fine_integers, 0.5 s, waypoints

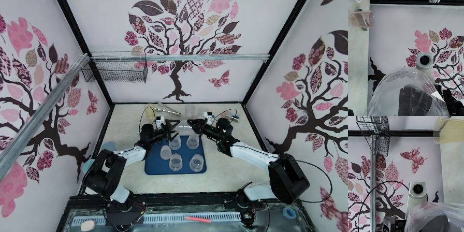R 341 -35 264, 55 83 -5, -1 -5 -100, 10. L 332 31 229, 45 -89 -1, 1 -1 100, 89. Camera -132 69 878, 64 -2 -76, -3 -100 1
34139,-3523,26417,-15732,4602,-4622,1029,33208,3100,22923,15518,3728,3555,8924

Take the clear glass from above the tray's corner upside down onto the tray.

34150,-3519,26397,-15749,4609,-4604,0,33225,3087,22885,15519,3745,3531,3123
